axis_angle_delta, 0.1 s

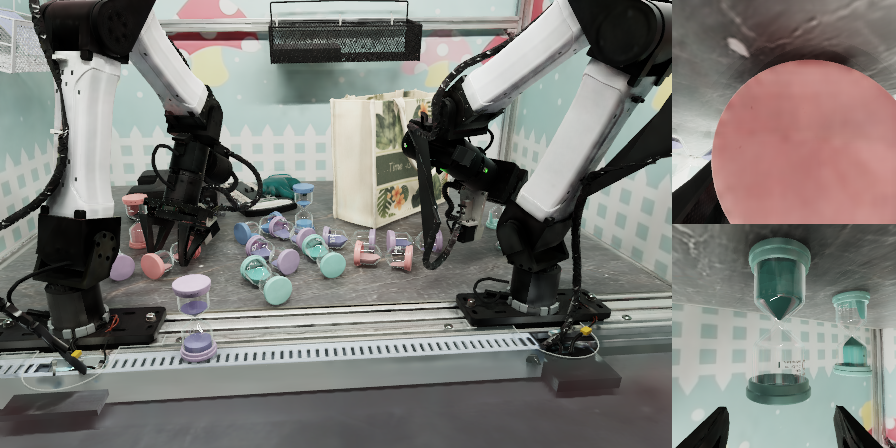R 219 -354 111, 44 -74 -50, 86 52 -2, 63. L 189 237 26, -38 22 -90, -49 -87 -1, 60. Camera -560 28 346, 94 -9 -34, -9 -100 0

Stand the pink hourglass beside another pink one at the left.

right position: -0.7 0.5 0.9; rotation: 0.41 0.61 -0.68 0.8; gripper: 6.4
left position: 0.5 -0.3 -0.4; rotation: -0.53 -0.79 0.29 1.6; gripper: 6.0
